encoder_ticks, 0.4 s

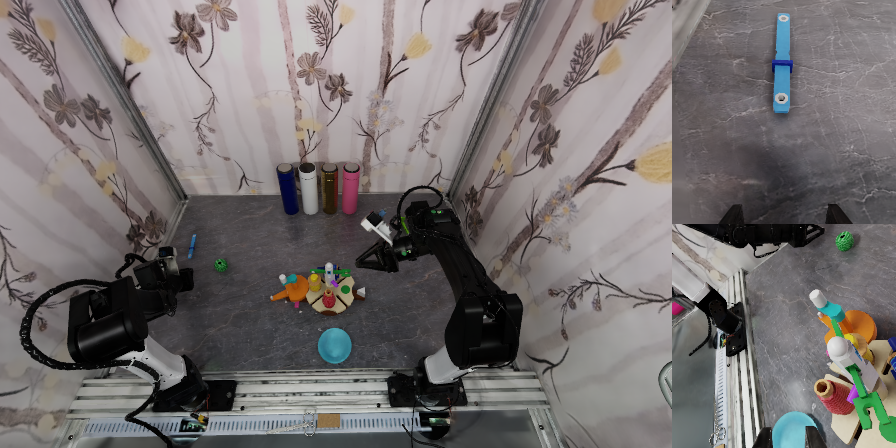R joints 4 88 78 -80 -65 -53, 249 -132 257, -6 90 -42, 82 -19 -54, 17. L joints 29 94 29 27 15 9, 357 440 34, 79 11 -60, 17 -99 3, 42. Camera -141 -59 877, 64 -1 -77, -2 -100 0
2090,3044,2935,1138,1311,1444,17,2373,3116,2374,2350,2216,2145,42

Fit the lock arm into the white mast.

2090,3044,2935,1138,1311,1444,17,2364,3165,2404,2421,2210,2147,42
